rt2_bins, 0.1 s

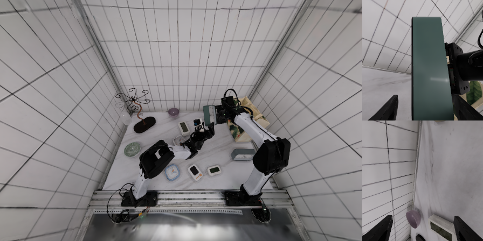R 500 -218 219, 68 2 -74, -73 -12 -67, 82. L 401 -125 229, 87 -49 8, -45 -70 56, 71. Camera -54 60 800, 65 0 -76, 0 -100 0

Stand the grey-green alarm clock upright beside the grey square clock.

0 128 128 128 128 128 128 142 131 126 128 128 128 128 63
